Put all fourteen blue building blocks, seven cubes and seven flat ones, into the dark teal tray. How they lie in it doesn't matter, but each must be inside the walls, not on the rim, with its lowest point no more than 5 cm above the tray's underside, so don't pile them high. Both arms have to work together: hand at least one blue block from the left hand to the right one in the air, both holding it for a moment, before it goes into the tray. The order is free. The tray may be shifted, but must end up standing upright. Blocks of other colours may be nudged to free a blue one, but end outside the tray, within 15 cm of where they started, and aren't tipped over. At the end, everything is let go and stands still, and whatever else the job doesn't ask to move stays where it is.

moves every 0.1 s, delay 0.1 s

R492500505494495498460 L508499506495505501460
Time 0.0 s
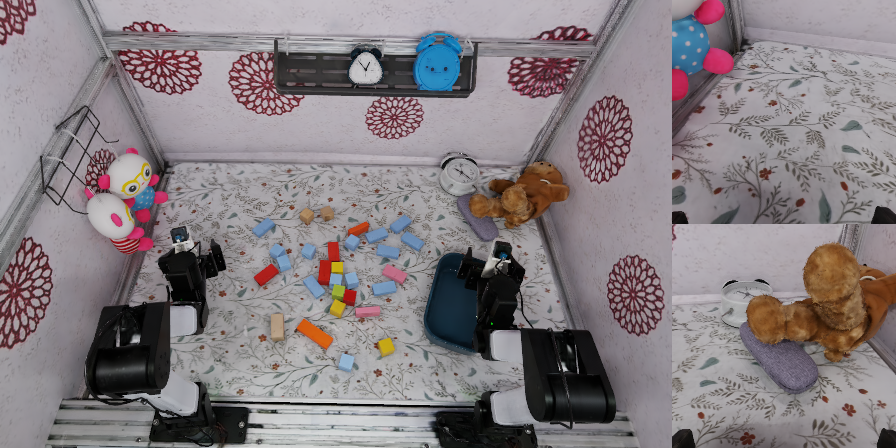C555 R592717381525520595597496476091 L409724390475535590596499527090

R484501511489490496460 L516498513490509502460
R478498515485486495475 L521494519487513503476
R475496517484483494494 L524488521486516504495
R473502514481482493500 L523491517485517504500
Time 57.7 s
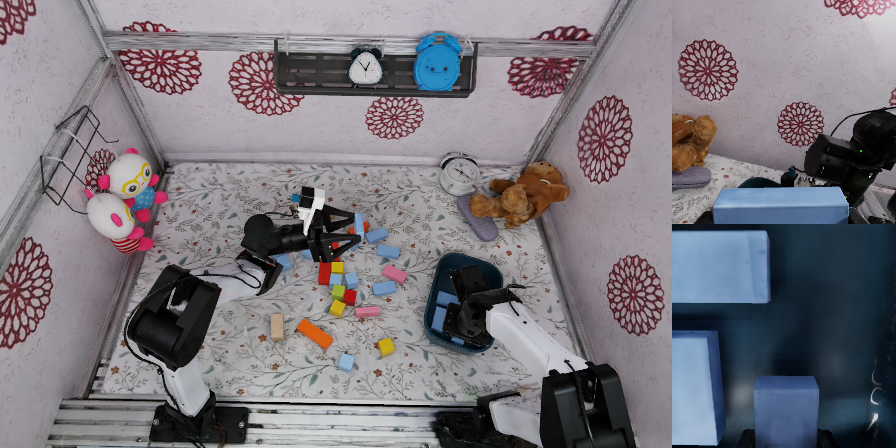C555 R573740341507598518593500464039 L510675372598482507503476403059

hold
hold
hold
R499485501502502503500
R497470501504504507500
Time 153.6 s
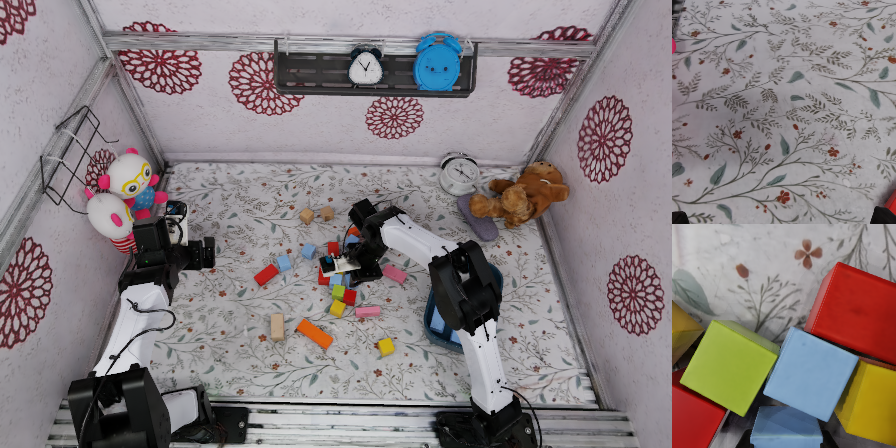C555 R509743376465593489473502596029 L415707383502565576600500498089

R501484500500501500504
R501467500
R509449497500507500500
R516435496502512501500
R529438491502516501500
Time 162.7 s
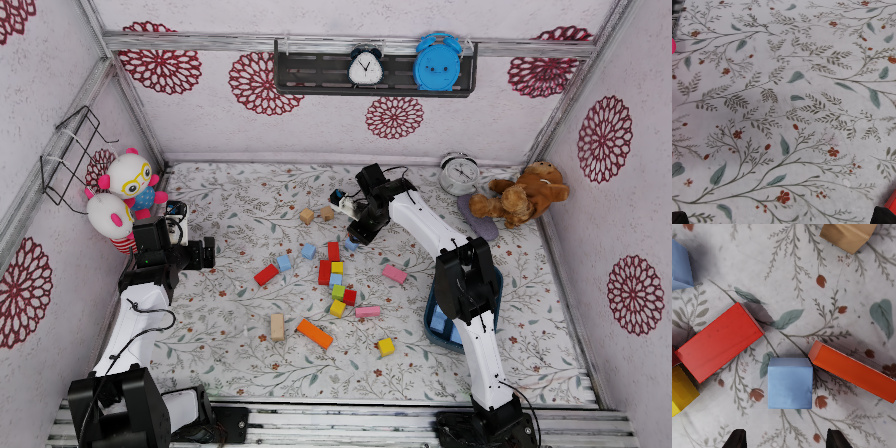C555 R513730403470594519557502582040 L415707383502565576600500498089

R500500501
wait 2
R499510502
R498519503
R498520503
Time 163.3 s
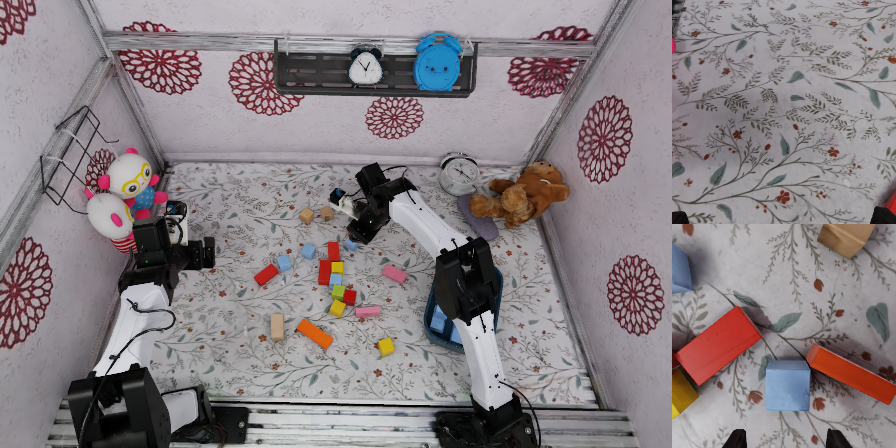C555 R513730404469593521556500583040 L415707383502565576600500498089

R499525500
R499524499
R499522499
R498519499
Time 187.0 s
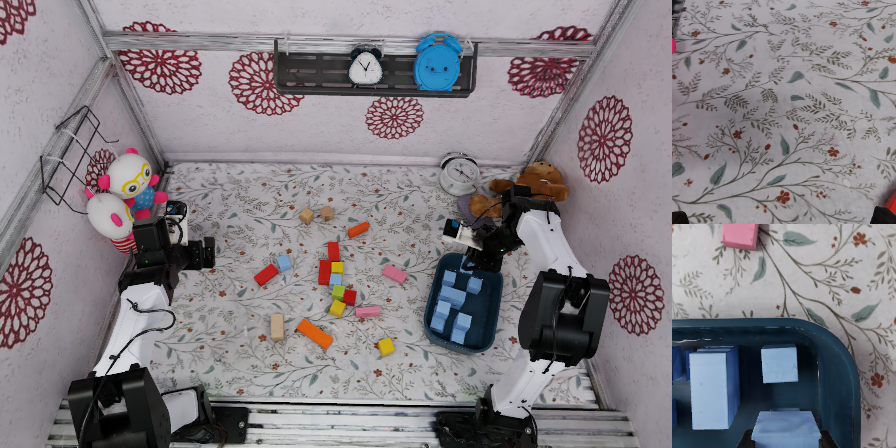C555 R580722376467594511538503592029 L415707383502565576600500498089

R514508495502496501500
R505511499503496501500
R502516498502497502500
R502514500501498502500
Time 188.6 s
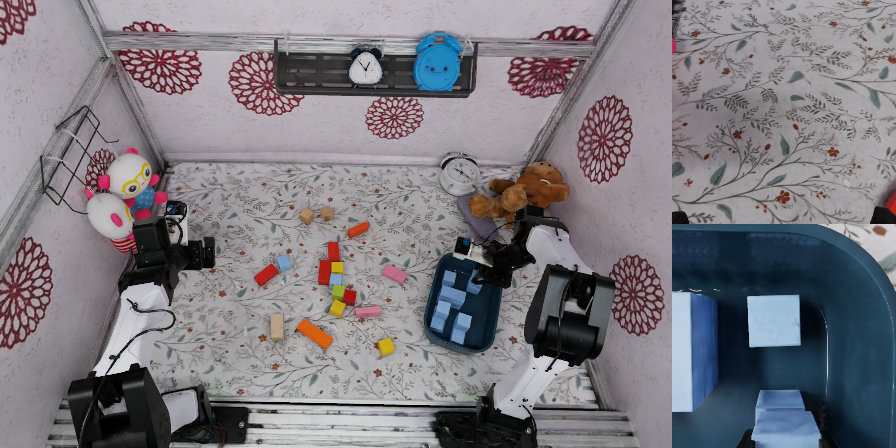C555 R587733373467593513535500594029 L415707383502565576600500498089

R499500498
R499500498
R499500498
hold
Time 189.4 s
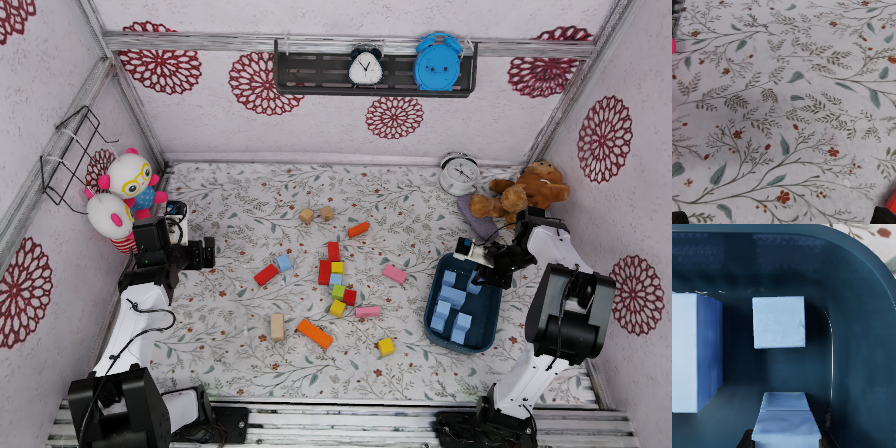C555 R587733373464593512535501594029 L415707383502565576600500498089

hold
R500500501500500500514
R500499501500500499511
R500499501500500499507
hold
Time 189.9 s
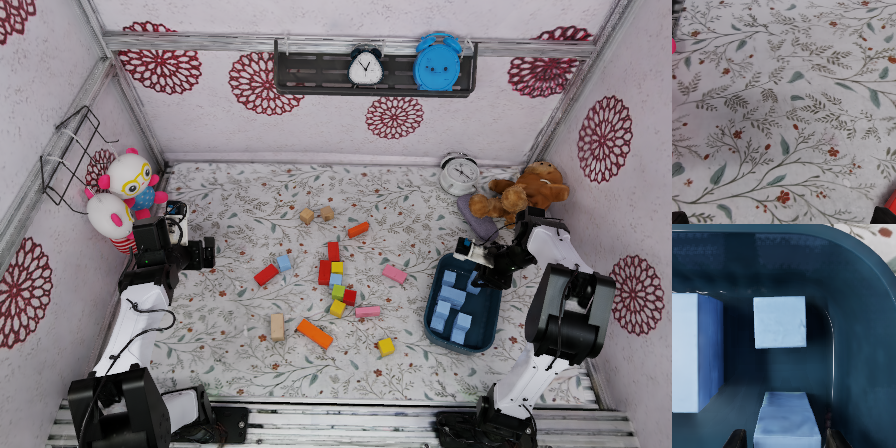C555 R587733373464593512535502594040 L415707383502565576600500498089

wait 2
R501482501500501500500
R501465501501503500500
R494447502502506501500
R486437499502508501500
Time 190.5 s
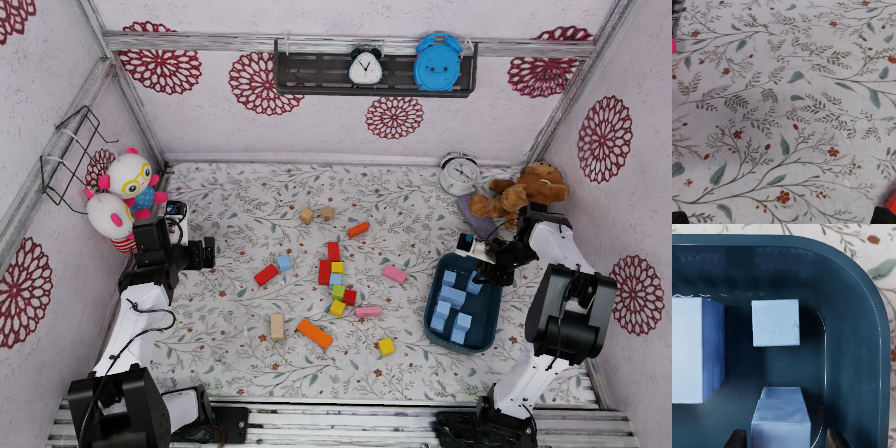C555 R587729374464593512536502593040 L415707383502565576600500498089

R468438498502511502500
R450445498502512503500
R444467496501513504500
R448482498501514504500
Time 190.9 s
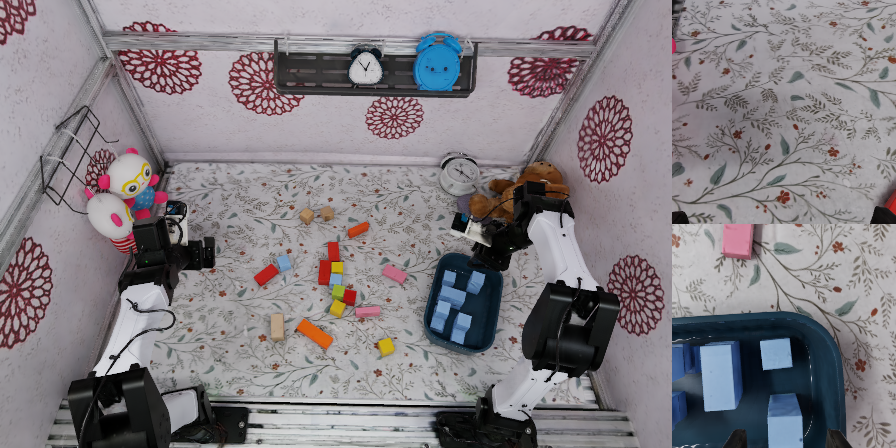C555 R577712375465592517543499590040 L415707383502565576600500498089

R455492502502515504500
R472496504502513502500
R473498507504513501500
R470498509506513501500
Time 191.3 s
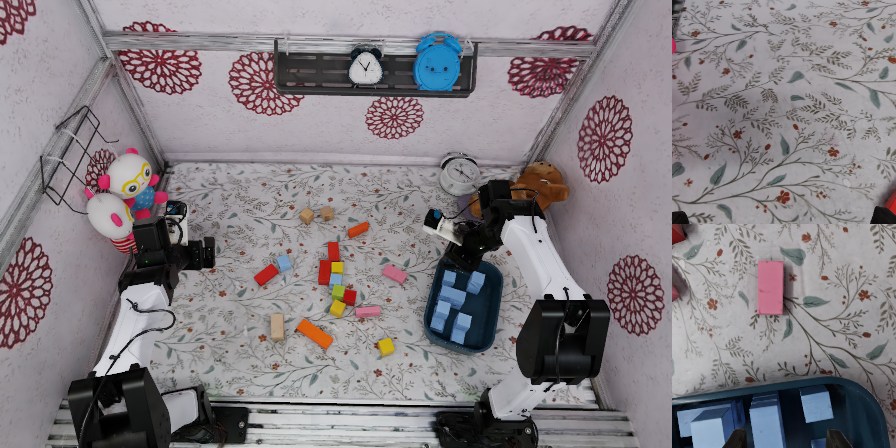C555 R562711374464591518551504586040 L415707383502565576600500498089

R461499509507513501500
R470495509507510501500
R472494512508512502500
R470495513508514502500
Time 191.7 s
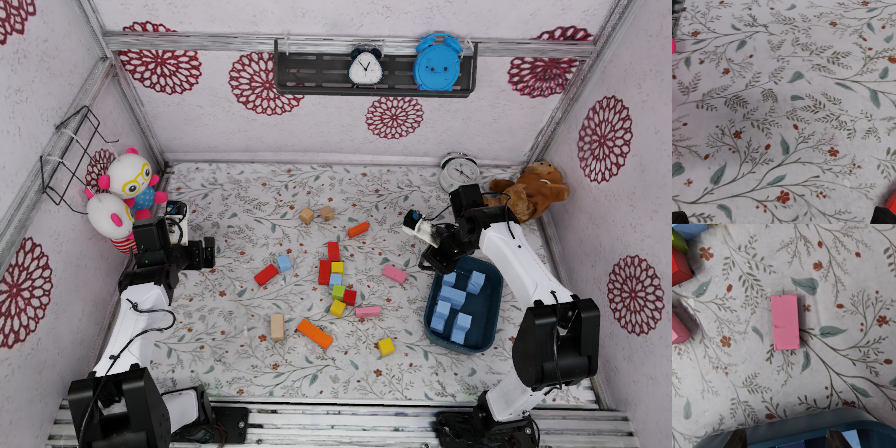C555 R551713374465591520557504582040 L415707383502565576600500498089

R461497512508514502500
R469494510508511502500
R471494513508512502500
R470497514508514502500
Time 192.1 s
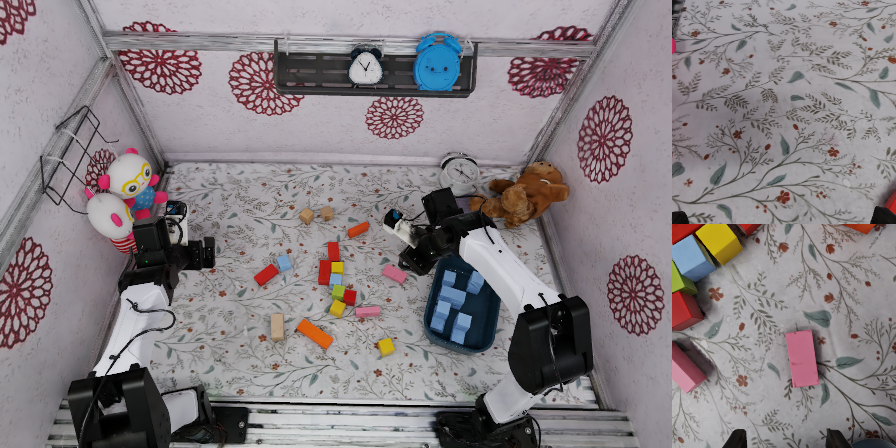C555 R540714375466591525564502577040 L415707383502565576600500498089

R461499514508514503500
R469500512507511503500
R470502514506512503500
R468502515506514503500
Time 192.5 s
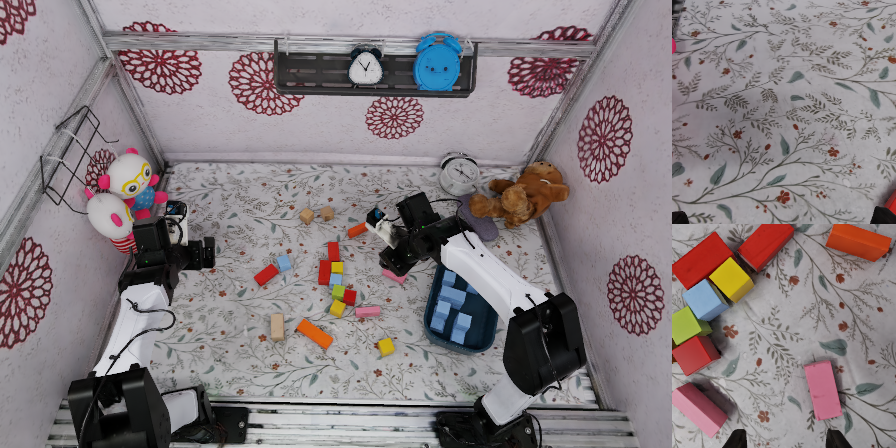C555 R529714375468590530570501572040 L415707383502565576600500498089

R459502516507514503500
R466497515507511503500
R465491518509512504500
R464489520510513505500
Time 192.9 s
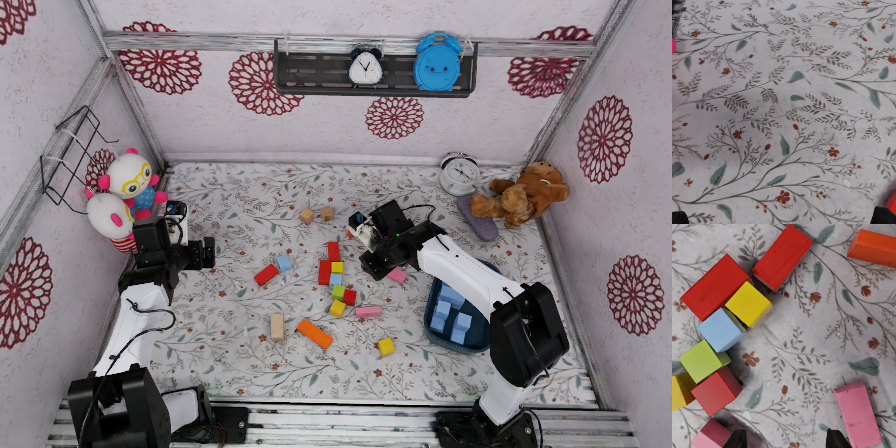C555 R518719376471590532576501565040 L415707383502565576600500498089

R456491520510514505500
R464493516509510504500
R465493516508511504500
R464492517509513505500
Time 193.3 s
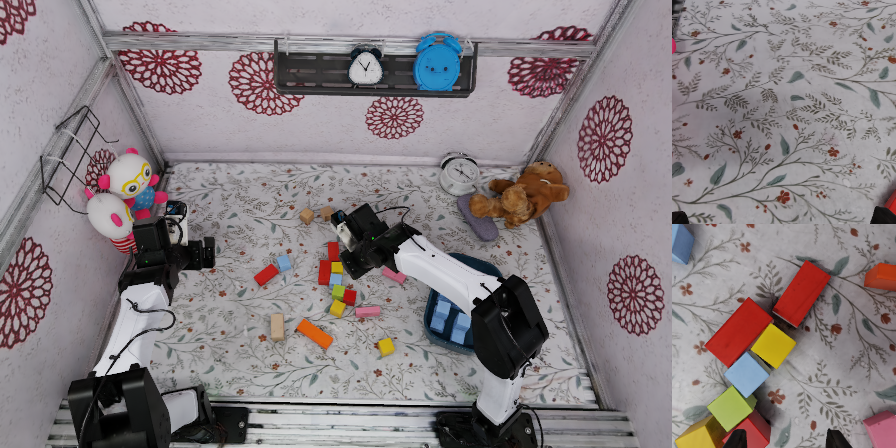C555 R508720377473589536580500560040 L415707383502565576600500498089

R456492519509514505500
R465493514508510505500
R465494513508511504500
R465494514508512504500
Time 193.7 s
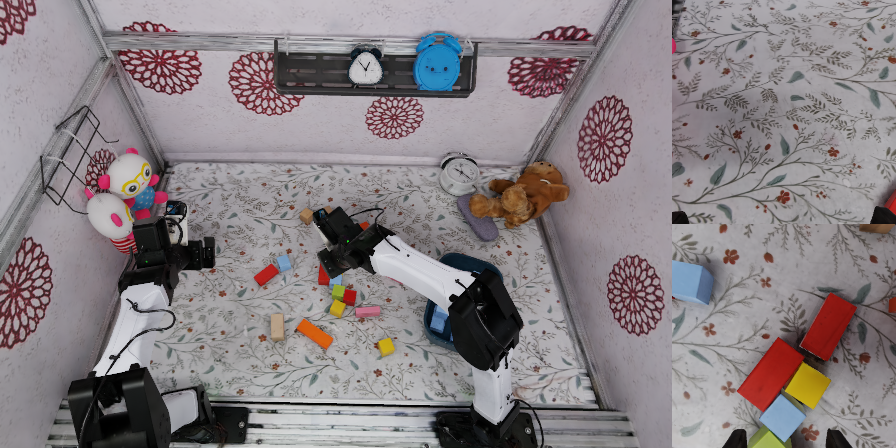C555 R497721379475588541585499553040 L415707383502565576600500498089

R457493517508513505500
R467495511507509504500
R469498509506510503500
R469498510506511502500
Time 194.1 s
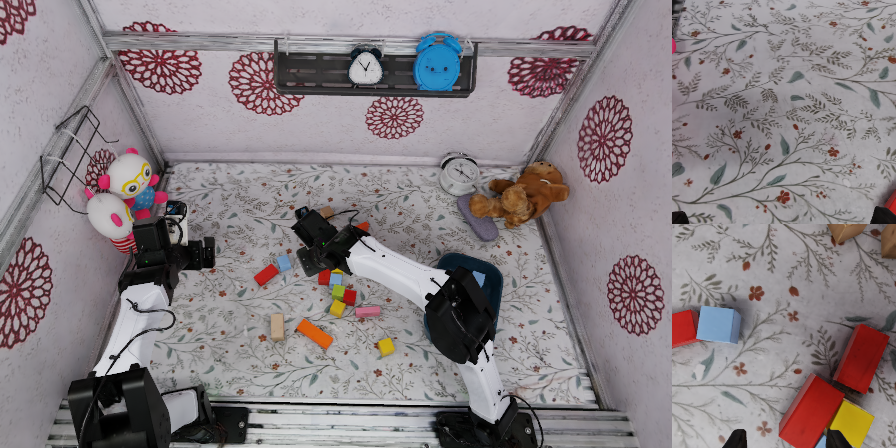C555 R485722381477586545589499546040 L415707383502565576600500498089

R462498513507511503500
R468500508506509503500
R477504505505507502500
R484504507505507501500
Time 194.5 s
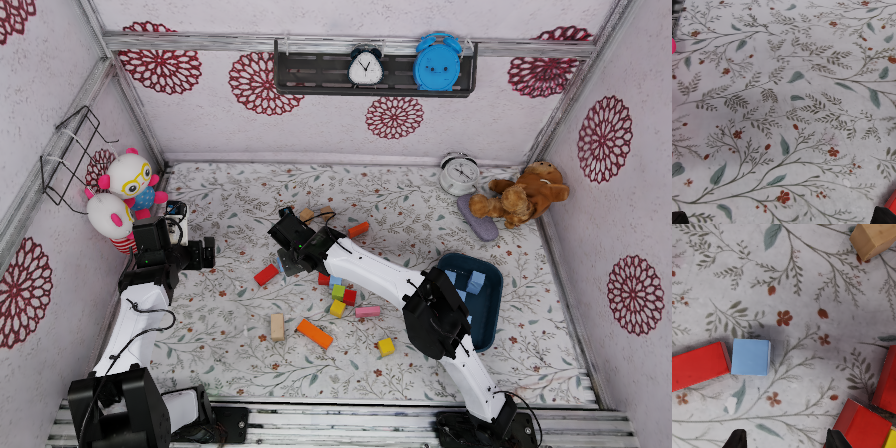C555 R475724382478585548591500541040 L415707383502565576600500498089

R485503510505506502500
R485503509505505502500
R486502507505504502500
R487500507506504502500
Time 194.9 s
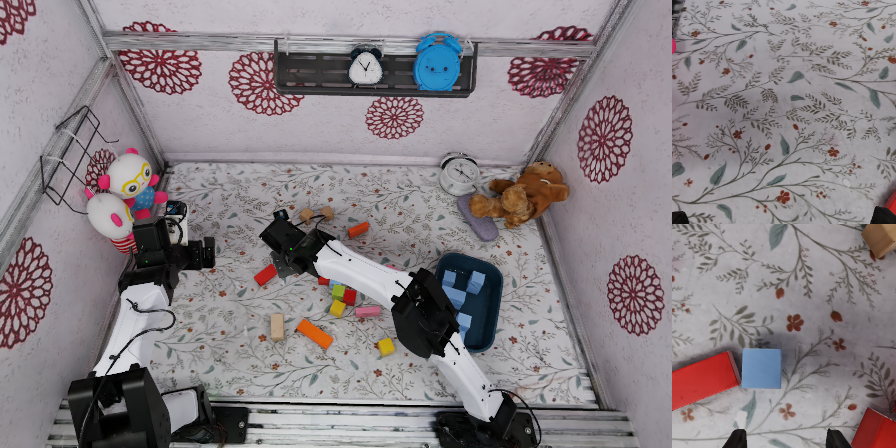C555 R471727383480585548592500538040 L415707383502565576600500498089

R487499506506503502500
R487498507506503502500
R487498507506503502500
R488498507505503502500
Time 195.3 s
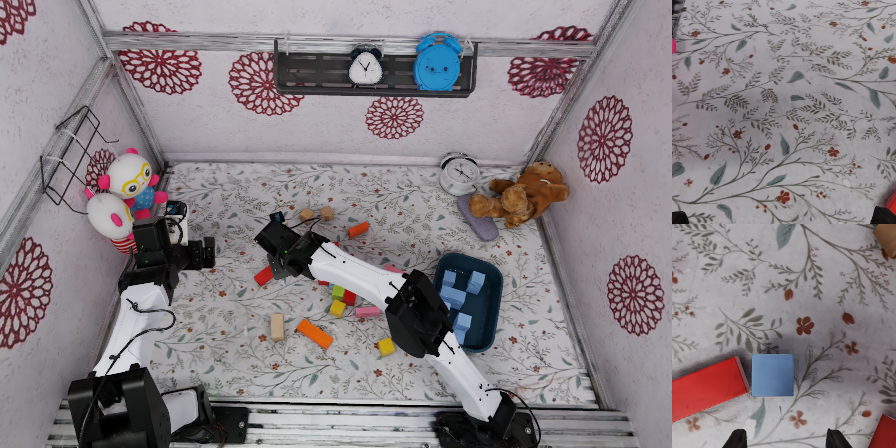C555 R469729383481585549593499537040 L415707383502565576600500498089

R491497506505503502500
R494496506505503502500
R495495506505503502500
R495494506505502502500
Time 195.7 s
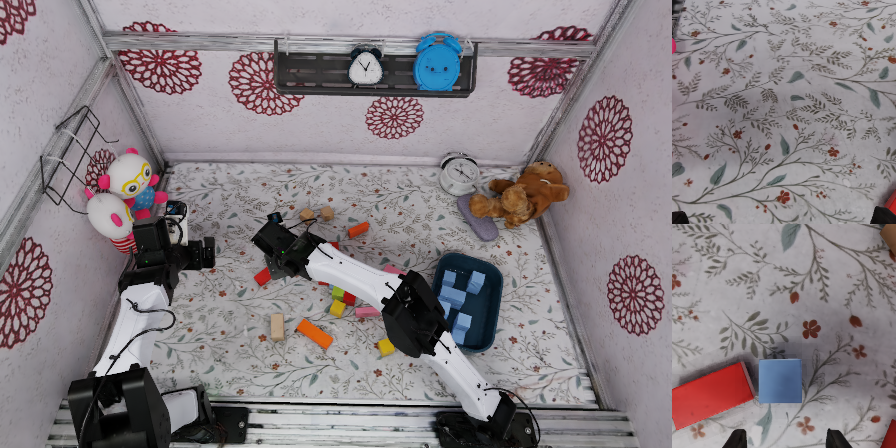C555 R467730384481585549593500537040 L415707383502565576600500498089

R495494506505502502500
R495494506505502502500
R494494505505502502500
R494495504504501502500
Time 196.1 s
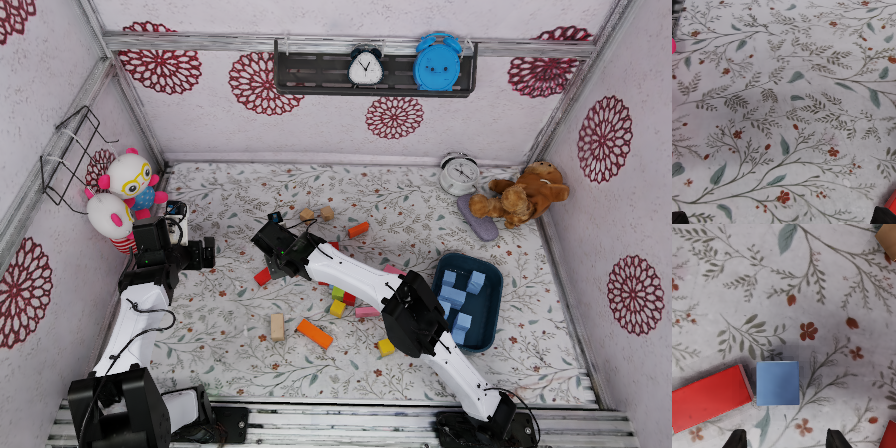C555 R467730384482584551593499536040 L415707383502565576600500498089

R496497503503501502500
R497498503
R499500502
hold
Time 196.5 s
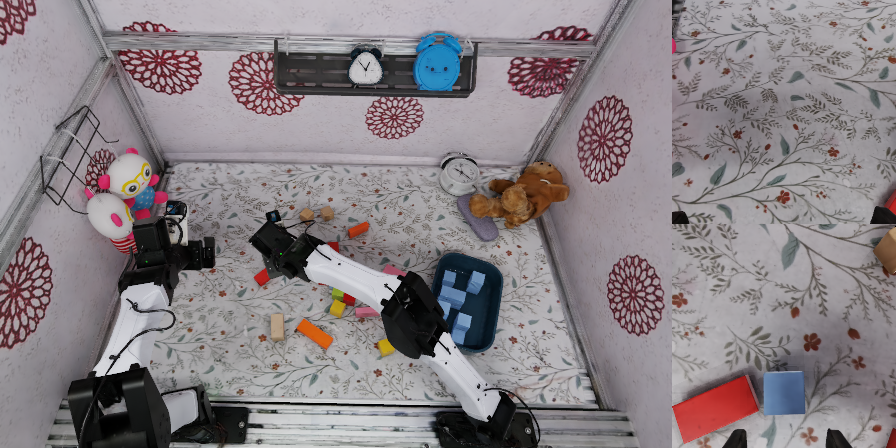C555 R466728385481582554594499535040 L415707383502565576600500498089

hold
R501502500
R501502500
R501502500
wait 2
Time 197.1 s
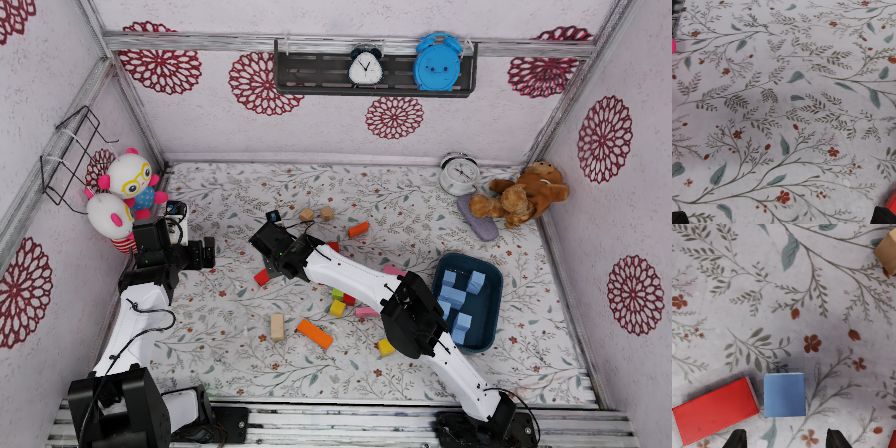C555 R466729385481582554594499535040 L415707383502565576600500498089

hold
R501504503
R501508506
R499513507
R498515509
R498514510500499500500
R498512511
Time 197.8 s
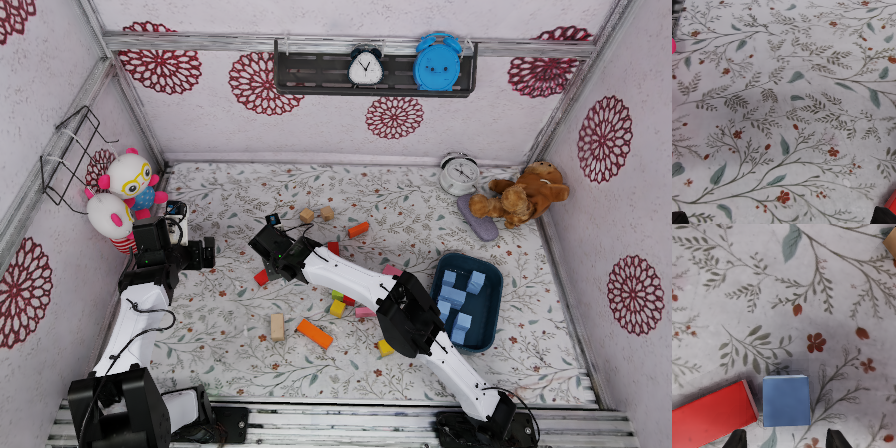C555 R465734386482583553594499535040 L415707383502565576600500498089

R498505510
R497503509
R497502509
R497503509
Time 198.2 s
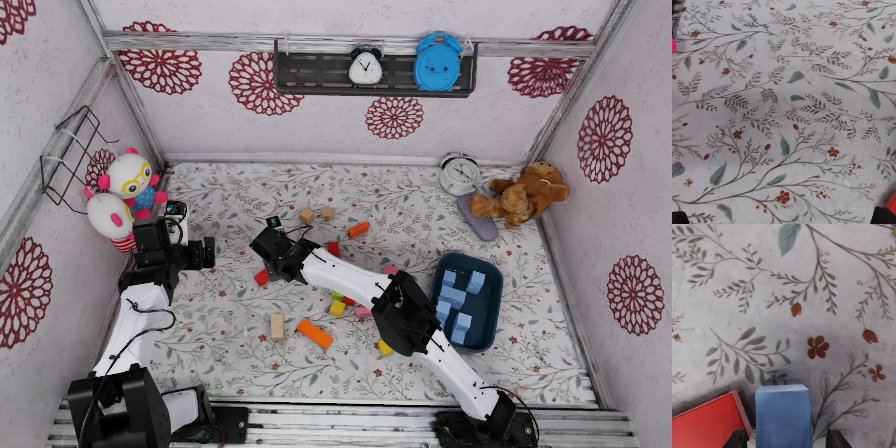C555 R465737387482583553594498534040 L415707383502565576600500498089

R498502507
R499503507
R498503507
R497503508
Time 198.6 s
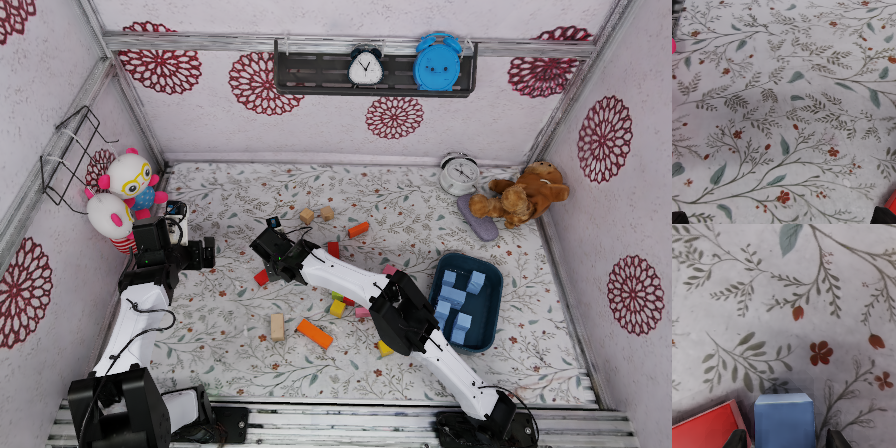C555 R465739388482583553594498534040 L415707383502565576600500498089

R498504508
R499502506
R500499505
R499497504
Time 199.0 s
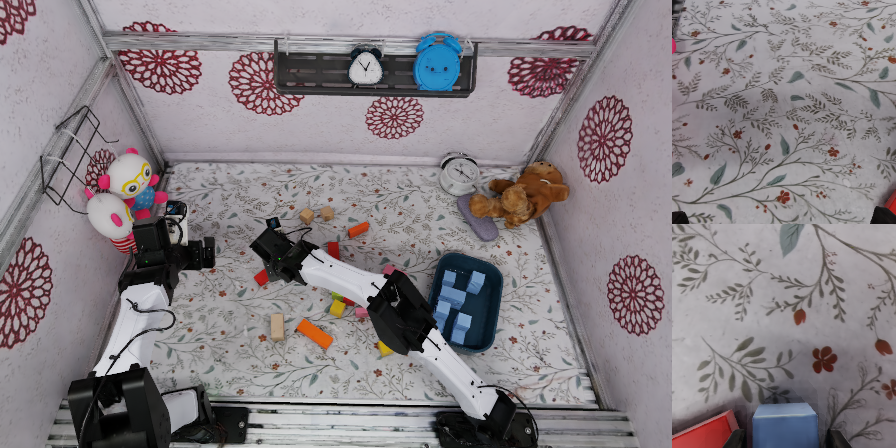C555 R464741389482582554594498534040 L415707383502565576600500498089

R500497504
R500497504
R500497504
R499498502
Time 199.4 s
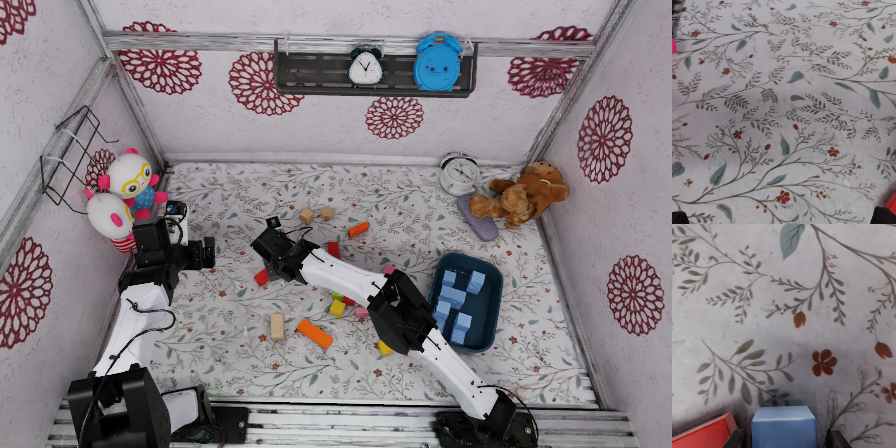C555 R465741390481582553594499535040 L415707383502565576600500498089

R499498501
hold
hold
hold
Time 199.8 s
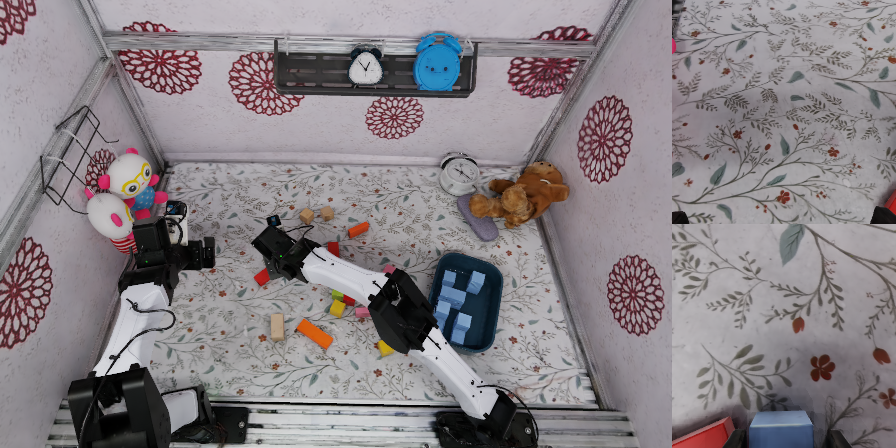C555 R464741391481582553594499535040 L415707383502565576600500498089

hold
R500499499500500500494
R500499499500500500494
R500499500500500500487
R500499500500500500487
R500500499500500500491
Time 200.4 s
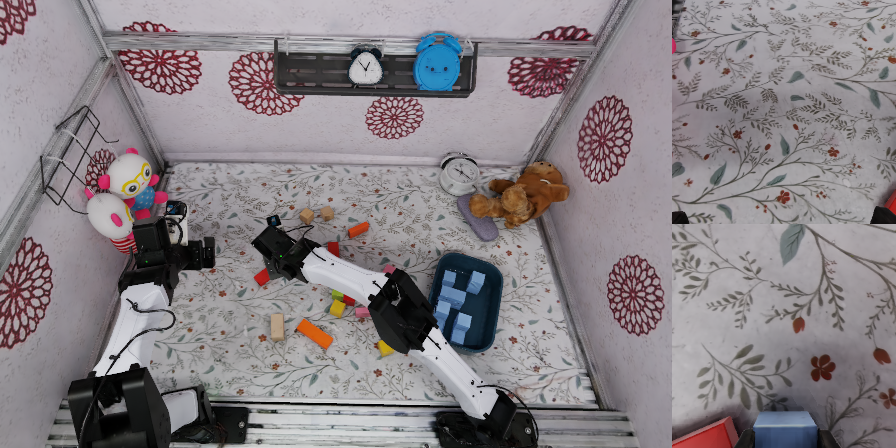C555 R464741391481582553594499535029 L415707383502565576600500498089

R500500500500500500493
R500500499500500500494
R500500500500500500494
R501483499500498500504
R502467499500497500500
R514450498500493500500
R527438498500490501500
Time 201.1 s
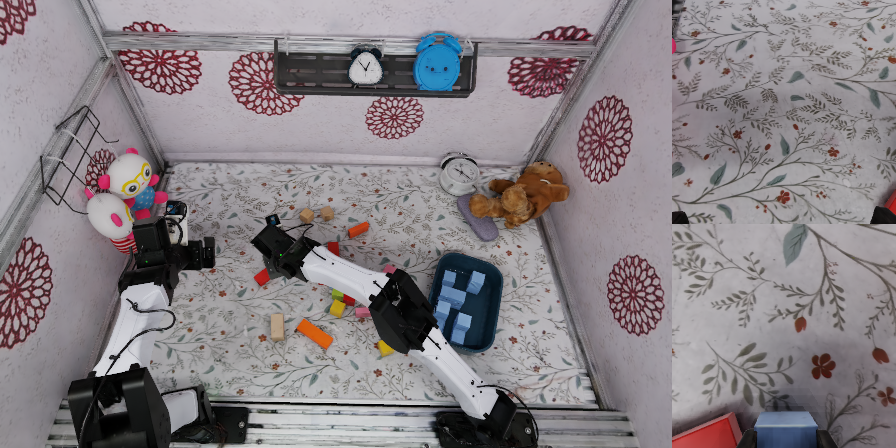C555 R464737390479583552592499538029 L415707383502565576600500498089

R541442497500489500500
R546450498501488501500
R543463496502488501500
R540478494501486502500
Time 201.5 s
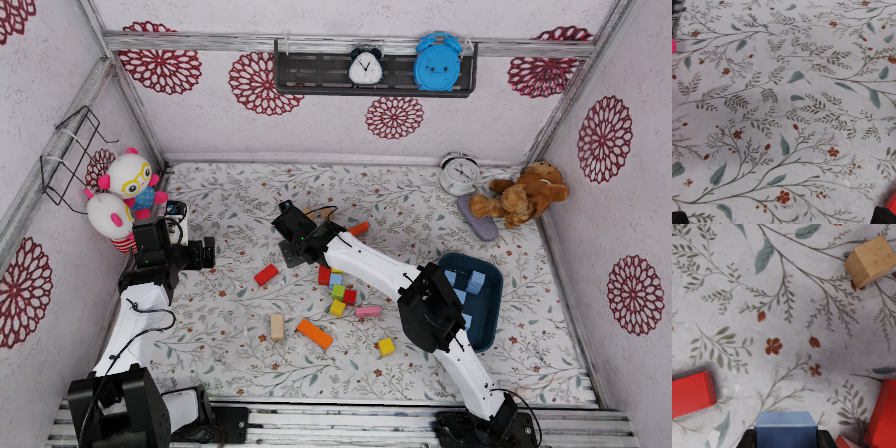C555 R477724390476584549589499545029 L415707383502565576600500498089

R537485493501485502500
R538485494502485503500
R537481496503485504500
R537480496504485505500
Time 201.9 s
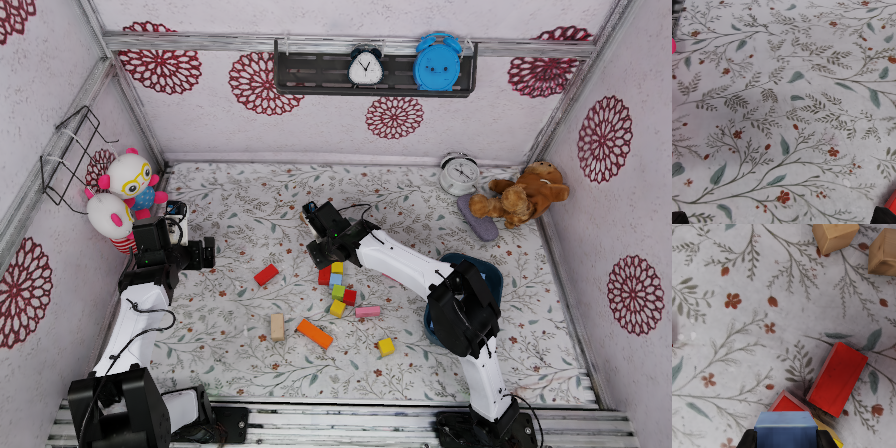C555 R494724387471585543583499556029 L415707383502565576600500498089

R536480496504484505500
R537483494504484504500
R537484493503483504500
R537486491503483503500
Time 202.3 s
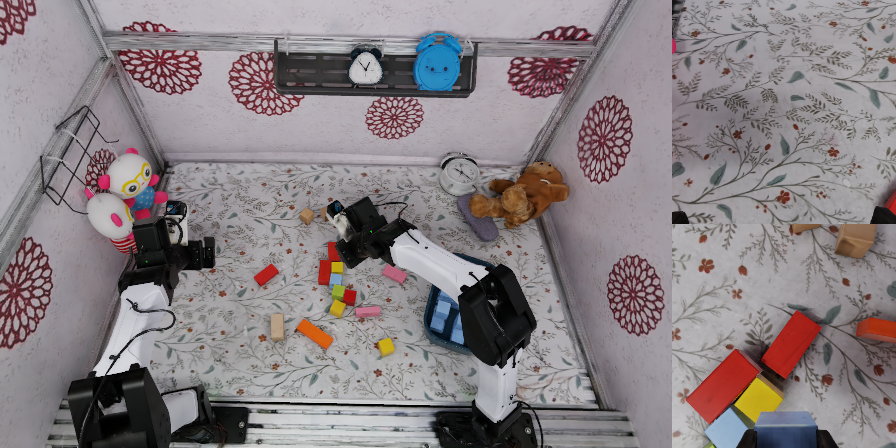C555 R508721387465584541576500565029 L415707383502565576600500498089

R538486491502482503500
R538487490502482503500
R538489488502482503500
R539492484501482502500
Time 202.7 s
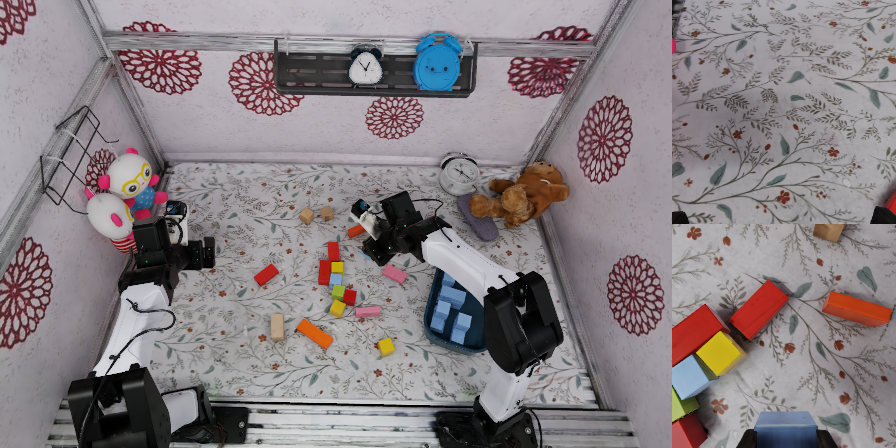C555 R523719387459583538567500574029 L415707383502565576600500498089

R539493482500482502500
R539493482499482502500
R539494481499482502500
R539494479498482502500
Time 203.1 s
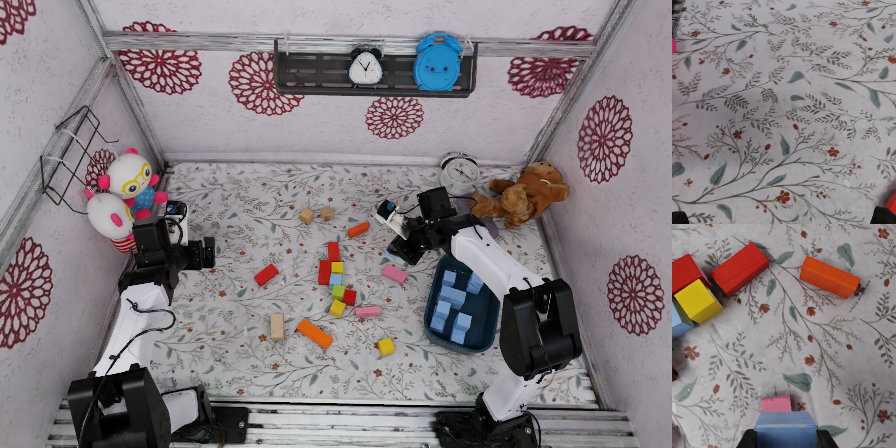C555 R536718386455583534559500581029 L415707383502565576600500498089

R538494478498482502500
R537494478499483502500
R536492480500484503500
R535491482500484503500
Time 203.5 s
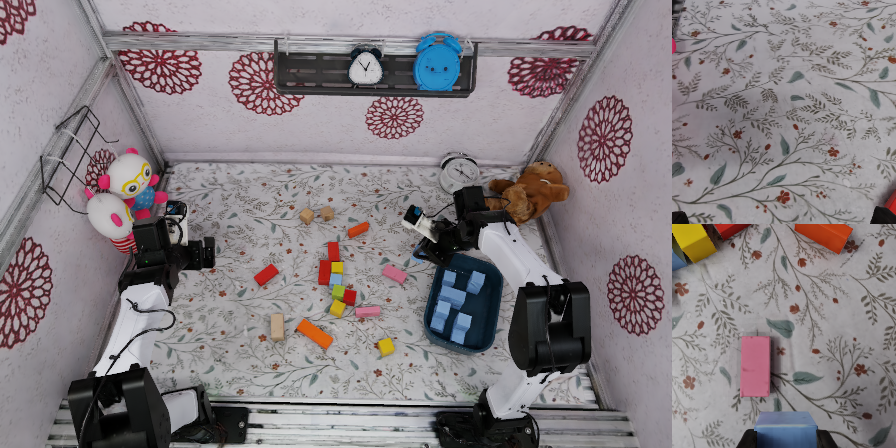C555 R553719383452583526549501587029 L415707383502565576600500498089

R534497483500486504500
R532506483499487504500
R527516482496489504500
R516514484495491504500
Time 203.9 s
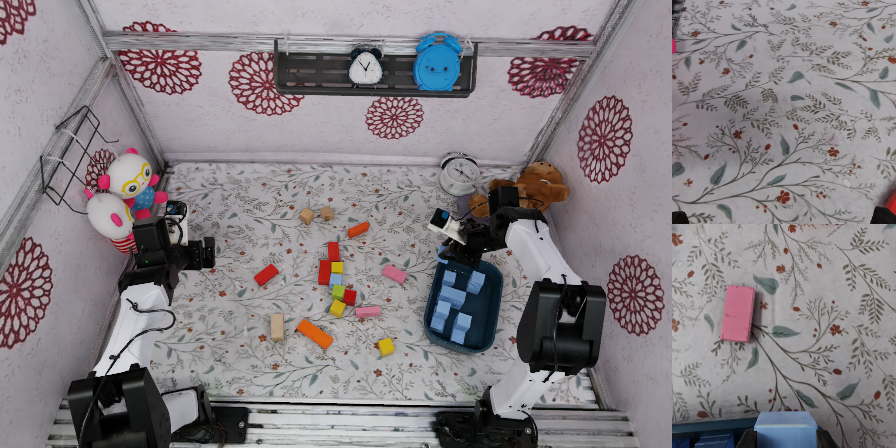C555 R566718382450583526542497591029 L415707383502565576600500498089

R505515486496493504500
R499515488497494505500
R497517488497496505500
R498520488496498505500
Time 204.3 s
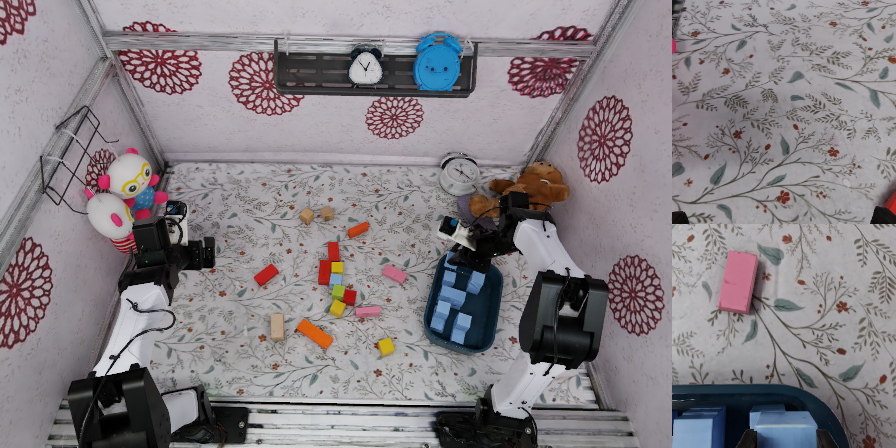C555 R570723381449583522536497593029 L415707383502565576600500498089

R498519489496499505500
R497514491497499505500
R497513491497499505500
R496512491496499505500
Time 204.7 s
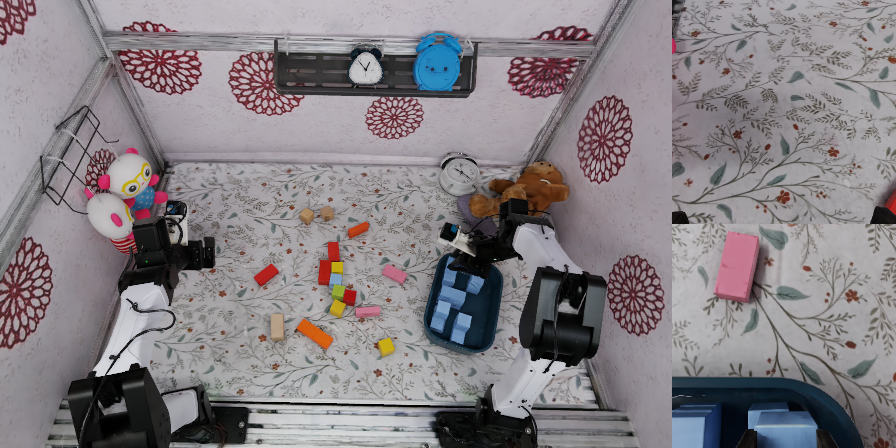C555 R571727380449583522536497593029 L415707383502565576600500498089

R496513490496499505500
R496512490496500505500
R496509489496500505500
R495506489496500505500
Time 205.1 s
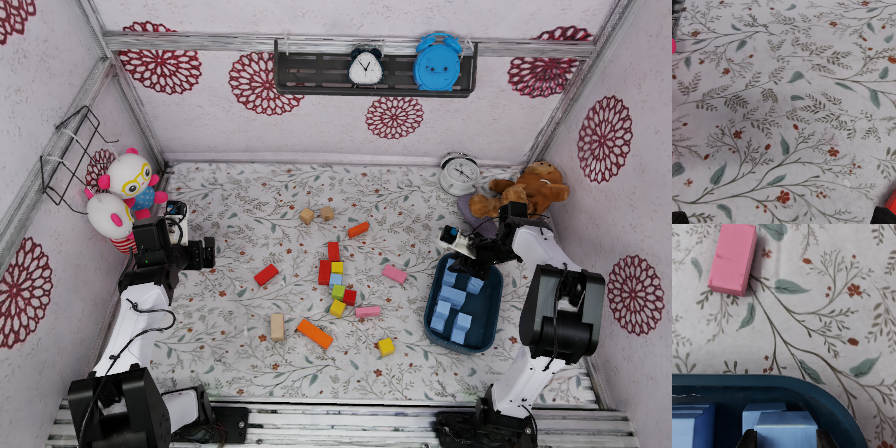C555 R572730380449583522535497593029 L415707383502565576600500498089

R494505490496500505500
R494505489495500505500
R494504488495500505500
R494504488495500505500
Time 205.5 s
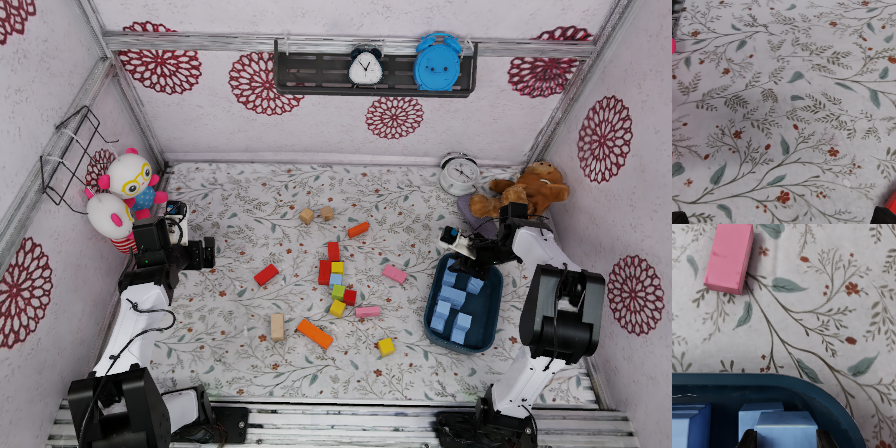C555 R572730381449583523535496593029 L415707383502565576600500498089

R495504489495500504500
R496502492496500503500
R498501495497500502500
R499500496
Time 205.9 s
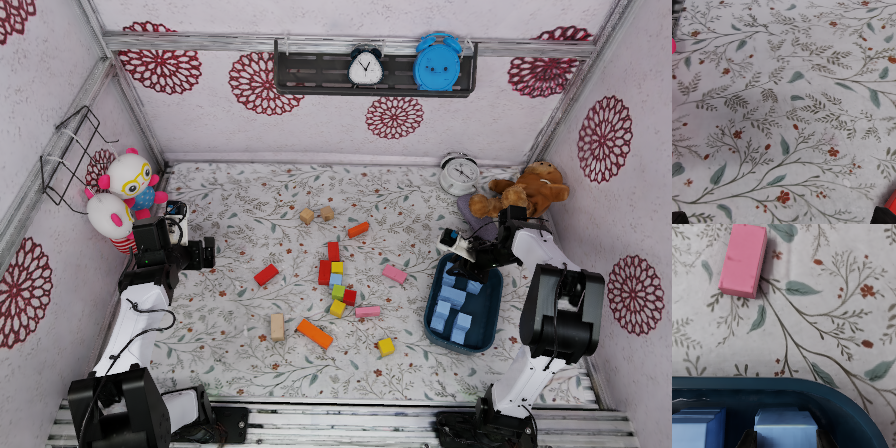C555 R571731378445581520535501594029 L415707383502565576600500498089

R500500498
hold
hold
hold
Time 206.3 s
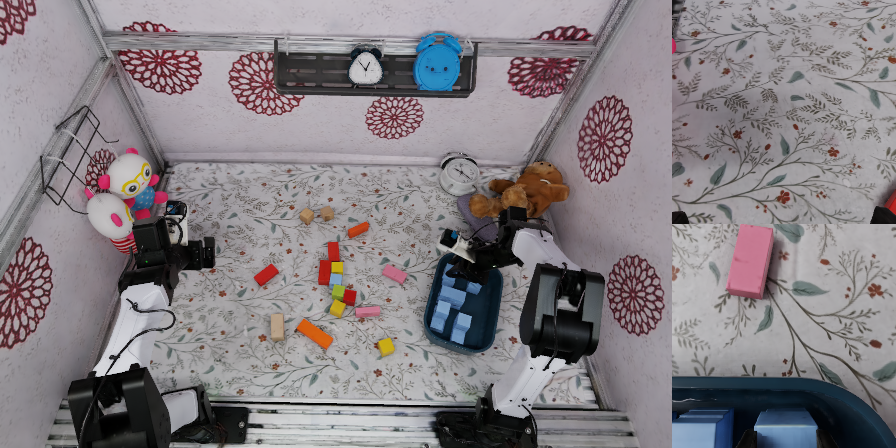C555 R571731377445581519535502593029 L415707383502565576600500498089

hold
R500500501501500500514
R500500501501500500511
R500500501501500500507
